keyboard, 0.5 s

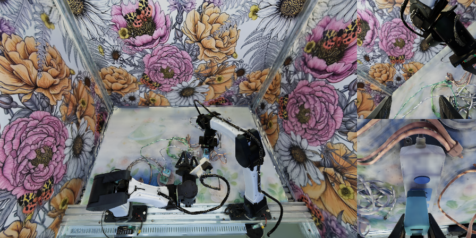R 171 813 432, -3 96 -27, 99 -2 -16, 26. L 53 649 320, 5 0 100, 70 72 -4, 62. Camera 887, 1 76 64, 100 -1 0

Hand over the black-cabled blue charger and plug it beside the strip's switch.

R> r3 x2
